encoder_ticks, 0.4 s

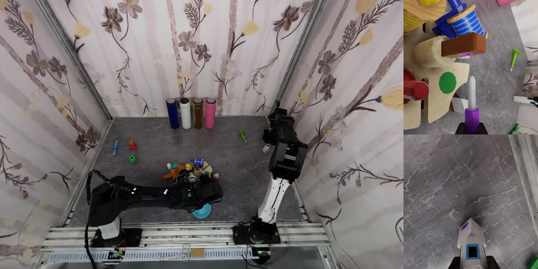R joints -19 123 104 -57 1 1, 448 -461 88, 23 -9 -97, -34 -94 1, 22. L joints -75 105 69 -19 -46 -114, 223 -89 122, 80 -23 -56, 39 -50 77, 10. Camera -141 -59 877, 64 -1 -77, -2 -100 0
1826,3446,3236,1396,2059,2054,22,1192,3238,2834,1834,1527,755,10

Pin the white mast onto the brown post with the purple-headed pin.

1900,3402,3298,1272,2076,2135,0,1192,3239,2834,1834,1527,754,0
